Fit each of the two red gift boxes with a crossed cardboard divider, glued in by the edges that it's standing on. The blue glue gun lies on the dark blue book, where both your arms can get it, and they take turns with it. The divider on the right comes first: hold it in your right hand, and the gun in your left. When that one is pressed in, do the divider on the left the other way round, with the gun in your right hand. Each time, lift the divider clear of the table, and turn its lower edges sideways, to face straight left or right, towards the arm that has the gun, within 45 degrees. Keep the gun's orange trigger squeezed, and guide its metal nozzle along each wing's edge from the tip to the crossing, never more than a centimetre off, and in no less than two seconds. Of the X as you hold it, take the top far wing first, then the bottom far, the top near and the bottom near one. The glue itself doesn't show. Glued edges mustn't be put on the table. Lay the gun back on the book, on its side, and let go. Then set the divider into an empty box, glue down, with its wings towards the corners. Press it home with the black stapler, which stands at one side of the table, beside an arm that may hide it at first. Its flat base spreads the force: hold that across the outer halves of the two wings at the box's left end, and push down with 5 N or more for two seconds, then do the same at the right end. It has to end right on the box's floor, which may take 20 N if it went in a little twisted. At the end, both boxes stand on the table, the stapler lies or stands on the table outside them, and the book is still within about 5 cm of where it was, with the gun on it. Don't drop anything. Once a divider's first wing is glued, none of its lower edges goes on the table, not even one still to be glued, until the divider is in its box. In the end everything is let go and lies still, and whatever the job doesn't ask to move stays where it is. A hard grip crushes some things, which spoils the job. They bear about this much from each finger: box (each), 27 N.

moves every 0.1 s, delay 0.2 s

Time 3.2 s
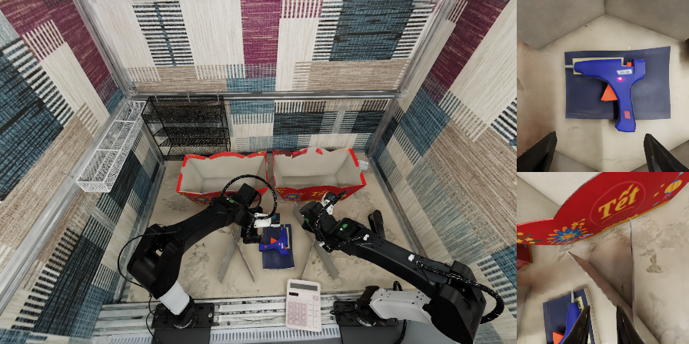C550 R548686349506575565591523466026 L501701341552585504496507400085

R514499467492510485500 L510511489496507500500
R516502475495509487500 L508507492497505499500
R515505482497508488500 L507505494497504498500
R514506487499506490500 L506505495497503498500
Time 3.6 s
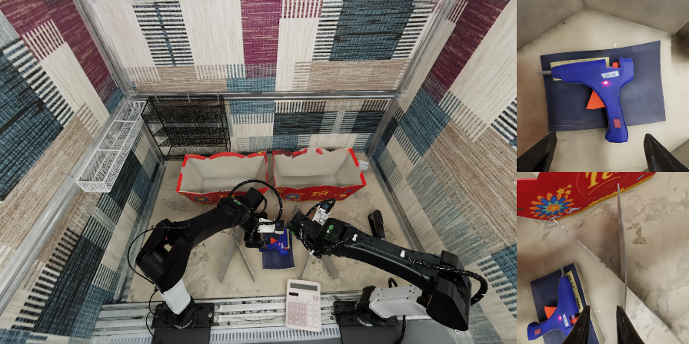C550 R545687338516582556591510459026 L503706338549587498489504401085

R511505490500505491500 L505505495497503498500
R511503492500504492500 L505505494497503498500
R511502495500503492500 L504504493497503499500
R512503497501502492500 L504504492497503499500
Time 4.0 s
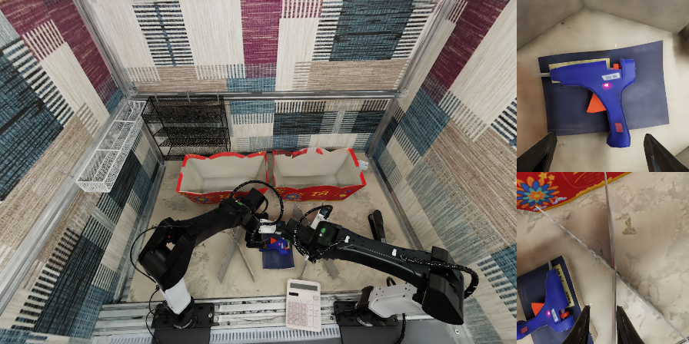C550 R545689334521582552590505456026 L504707338549587498488504401085

R512504498501502493500 L503503492496503499500
R512507498501501493500 L502503492496502499500
R512507498501501493500 L502503493496502499500
R511505499501501493500 L502502493497502499500
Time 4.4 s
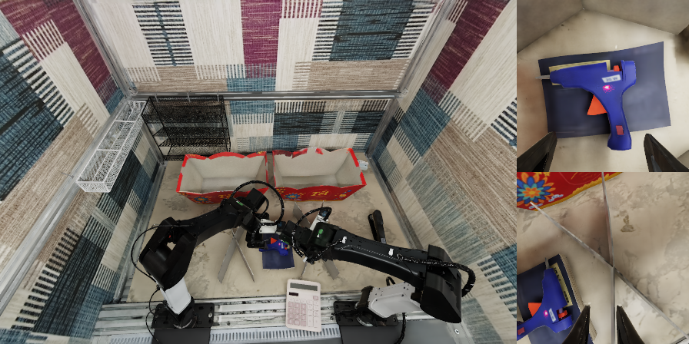C550 R545691333523583552589504454026 L504708338550587498487505401085

R509501500502501493500 L501503493497502499500
R509500500502501493500 L501502494
R510500499501501493500 L500502496
R510499499501501494500 L500501497
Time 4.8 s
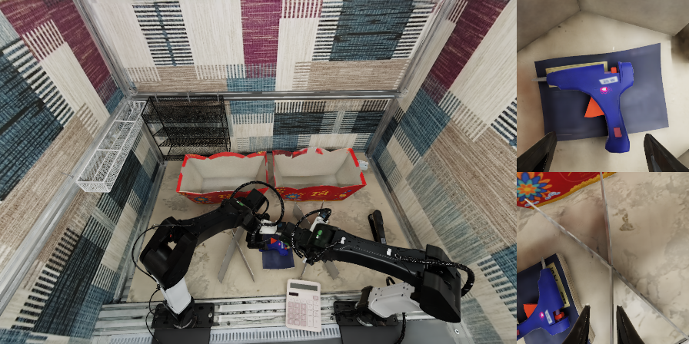C550 R546692333524583551589503454026 L505708338550586496486503401085

R510499499501501494500
R508500499501500495500
R506500499500500497500
R503501499
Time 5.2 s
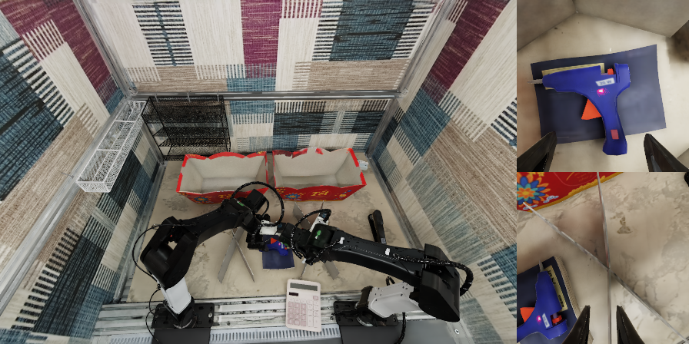C550 R547692333526581552589501454026 L505708337551586495486502401085

R502501499
hold
hold
hold
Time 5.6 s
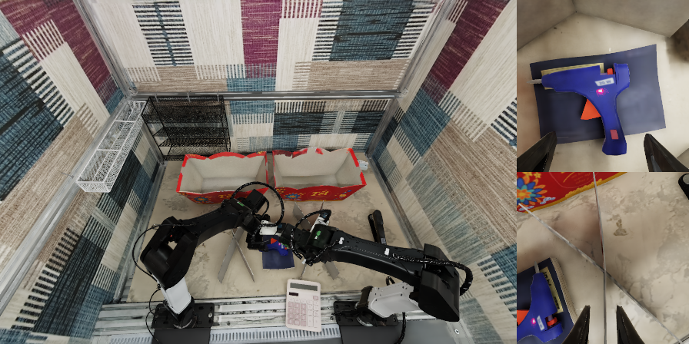C550 R548692333528580553589499454026 L505708337551586494486502401085

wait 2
R501503501500500500500 L501503500
R502507503499499499500 L503507500499499499500
R503513504 L506514500
R502516505499499499500 L509519502
R499514505 L510515504
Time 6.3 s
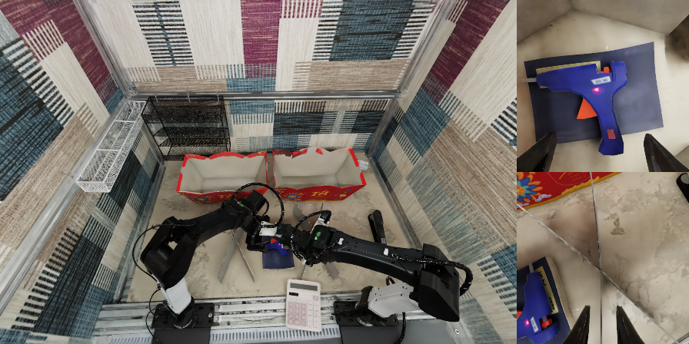C550 R549693332530580552589497454026 L505710336550586493485501401085

R496513504 L510512505
R495512504 L510509507502498497500
R496513503 L509509506501498497500
R496512503 L508510505
